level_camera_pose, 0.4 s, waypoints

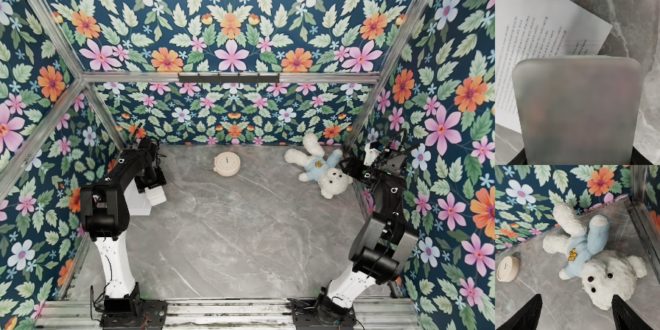R 393 727 556, -23 59 77, 87 48 -10, 71. L -391 870 548, -13 98 12, 88 6 47, 62. Camera 935, 1 79 61, 100 -1 0
R598682389477559577587548490071 L402717387487598512588506547062

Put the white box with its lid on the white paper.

R598682389477559577587548490072 L388718389498598520600500508022
